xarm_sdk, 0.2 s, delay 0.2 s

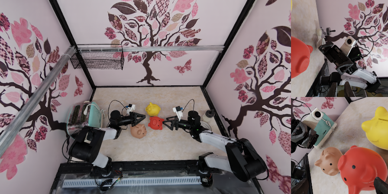R 261 -90 156, 37 89 -26, 63 -44 -63, 89. L 269 65 198, 20 -98 -1, -7 -2 100, 9. Camera -135 62 883, 65 -1 -76, -2 -100 0
right.set_servo_cartesian([260.6, -90.3, 155.9, -112.1, -47.0, -6.0])
right.set_gripper_position(846)
left.set_servo_cartesian([269.3, 64.9, 198.3, 90.3, -4.2, 11.4])
left.set_gripper_position(81)

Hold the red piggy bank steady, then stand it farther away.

right.set_servo_cartesian([255.2, -99.2, 127.7, -129.3, -64.2, 14.1])
right.set_gripper_position(847)
left.set_gripper_position(72)
